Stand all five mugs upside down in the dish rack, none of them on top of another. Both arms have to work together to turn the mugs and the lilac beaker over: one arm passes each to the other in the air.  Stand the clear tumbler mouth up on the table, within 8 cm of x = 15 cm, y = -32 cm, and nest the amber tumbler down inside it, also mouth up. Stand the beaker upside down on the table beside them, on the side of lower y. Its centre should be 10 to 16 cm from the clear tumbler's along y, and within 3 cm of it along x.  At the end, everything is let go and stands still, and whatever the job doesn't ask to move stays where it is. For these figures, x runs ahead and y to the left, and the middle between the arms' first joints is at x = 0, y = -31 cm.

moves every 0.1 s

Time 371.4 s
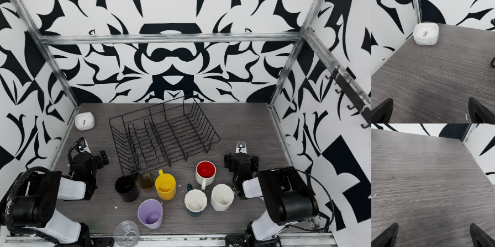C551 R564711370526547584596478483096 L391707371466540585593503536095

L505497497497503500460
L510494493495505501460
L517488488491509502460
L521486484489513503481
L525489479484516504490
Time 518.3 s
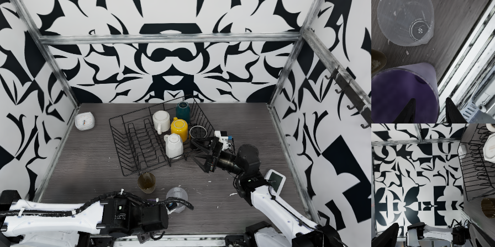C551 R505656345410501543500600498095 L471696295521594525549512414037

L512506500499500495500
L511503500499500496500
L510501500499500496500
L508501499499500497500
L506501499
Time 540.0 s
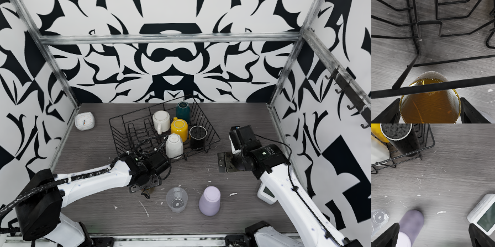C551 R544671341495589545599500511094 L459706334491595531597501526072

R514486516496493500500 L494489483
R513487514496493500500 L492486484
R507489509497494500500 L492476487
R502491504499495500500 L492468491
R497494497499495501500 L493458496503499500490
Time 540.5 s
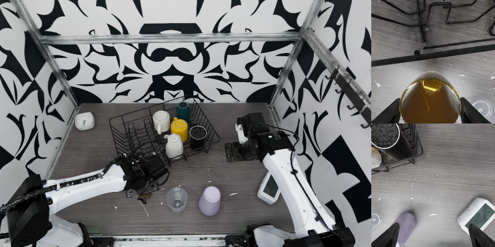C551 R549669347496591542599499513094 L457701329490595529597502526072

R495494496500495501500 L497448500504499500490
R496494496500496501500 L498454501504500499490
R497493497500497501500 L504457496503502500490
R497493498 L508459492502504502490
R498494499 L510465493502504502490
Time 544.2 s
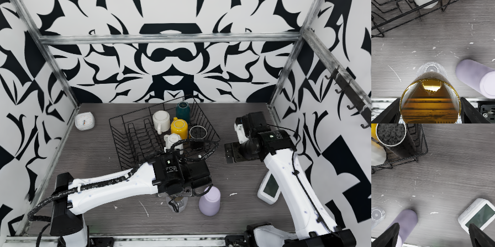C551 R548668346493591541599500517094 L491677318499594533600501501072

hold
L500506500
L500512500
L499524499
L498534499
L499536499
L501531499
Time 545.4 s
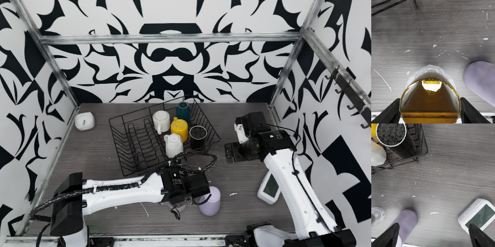C551 R548668346493591541599500517094 L491695318498594533600502500072

L498509499
L497509499
L497509499
L496512499
L496511499
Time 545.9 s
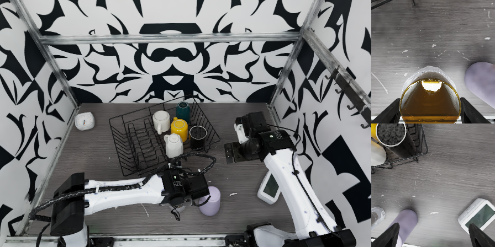C551 R548668346493591541599500517094 L491698318499594533600501500072

L496510499
L496508499
L496506499
L496505499
L496505499
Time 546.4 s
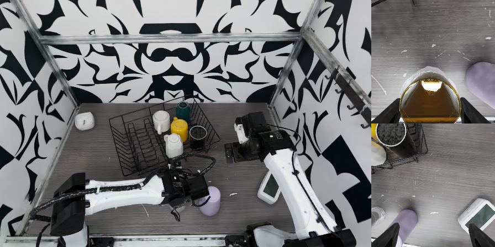C551 R548668346493591541599500517094 L491699318500594534600500500072

L496505499
L496504499
L497501499
hold
hold
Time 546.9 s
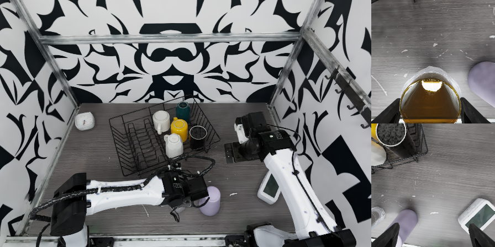C551 R548668346493591541599500517094 L491700318499594533600501500072

hold
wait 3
L500499500500500499522
L500499500500500499522
L500499500500500499520
hold
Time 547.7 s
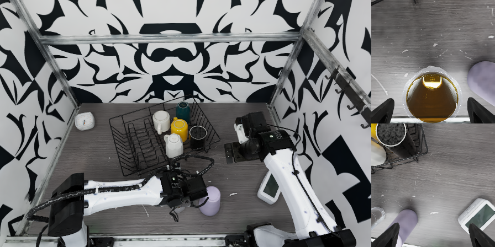C551 R548668346493591541599500517094 L490700318500594534600501500093

L500502500
L500502500
L500500500
L501499500
L501493499
L501488499
L502480500
L502473500
L491469504
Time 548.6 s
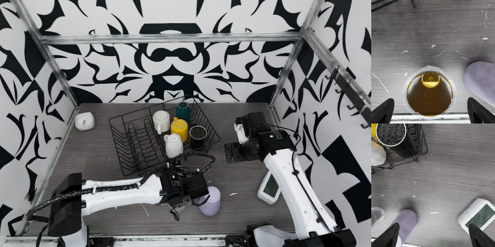C551 R548668346493591541599500517094 L491695318501594534600499499093

L479468507500502501500
L467470510500503501500
L461473514501504502500
L462482511500504503500
L462488510500505504500
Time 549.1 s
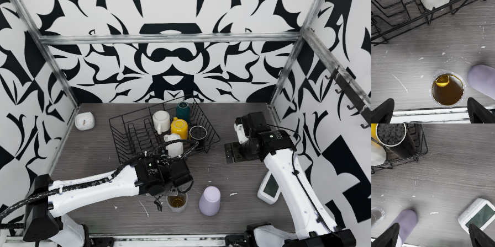C551 R548668346493591541599500517094 L480684323503593536600498497093

L462490511500506504500
L459489513500506503500
L472491509500505502500
L473492508499506502500
L472494509499507502500
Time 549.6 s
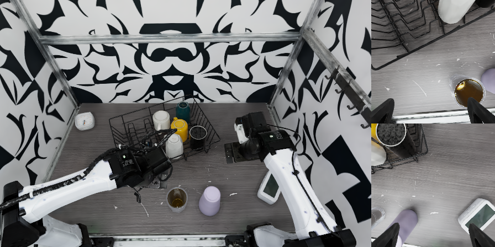C551 R548668346493591541599500517094 L466679328503592539600500493093

L464493511499508502500
L473493508499506500500
L476493507498508500500
L474495508498508500500
L467495510498508501500
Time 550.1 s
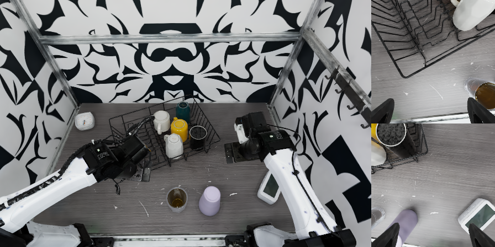C551 R548668346493591541599500517094 L451675334503591540599501490093

L477495507498507500500
L479494507498509499500
L477496509498510499500
L470494512498509499500
L471493511499509499500
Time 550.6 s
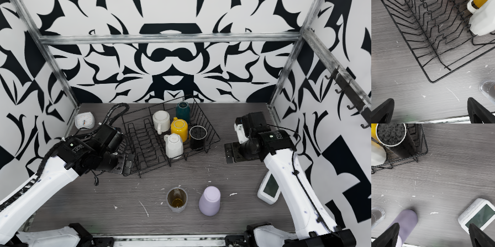C551 R548668346493591541599500517094 L437672339503591541599502487093

L479493509499510498500
L485495508499510498500
L490495507500510497500
L497495506500509497500
L499494506500507496500
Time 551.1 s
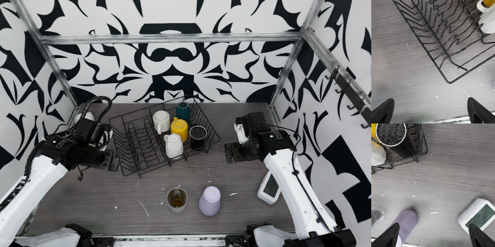C551 R548668346493591541599500517094 L428671341505591540598503481093

L501494506501506496500
L499493507501505496500
L500492507501505496500
L500492507502504496500
L501491508502504496500
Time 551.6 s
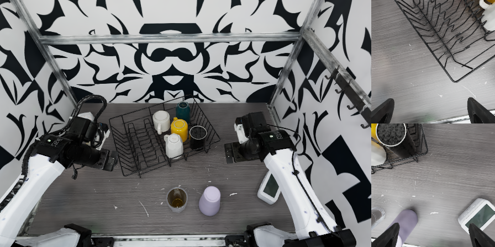C551 R548668346493591541599500517094 L424671342506592539598503478093

L502490508502503496500
L504490508502503496500
L506491507502503496500
L507492506502502496500
L507493506502502495500
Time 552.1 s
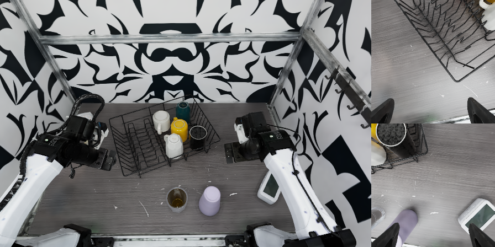C551 R548668346493591541599500517094 L423670342506592539597504477093

L507493506502501495500
L507493506502501495500
L506493506502501496500
L504495506
L502498504
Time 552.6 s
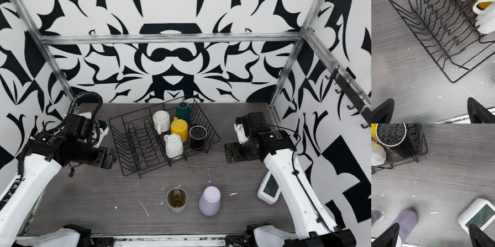C551 R548668346493591541599500517094 L424668343510591540597500476093

L502501503
L501501503
L501500503
hold
hold
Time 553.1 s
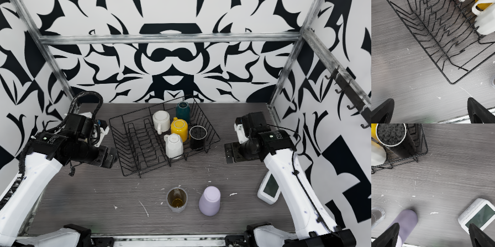C551 R548668346493591541599500517094 L425668344511591541597500476093

hold
hold
hold
hold
hold
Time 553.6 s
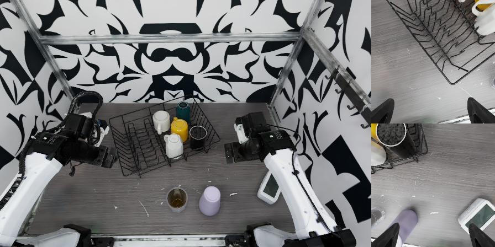C551 R548668346493591541599500517094 L425668344511591541597500476093

hold
hold
hold
hold
hold
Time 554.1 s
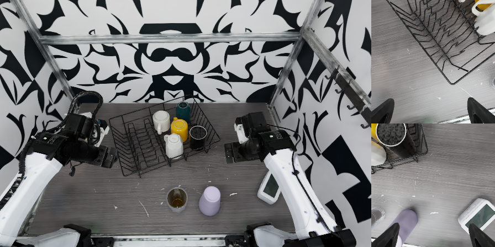C551 R548668346493591541599500517094 L425668344511591541597500476093

hold
hold
hold
hold
hold
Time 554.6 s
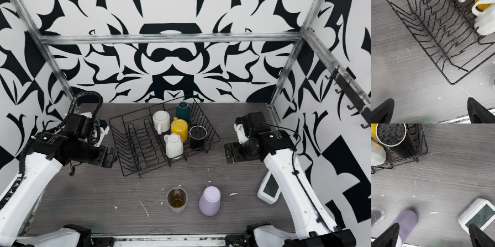C551 R548668346493591541599500517094 L425668344511591541597500476093

done
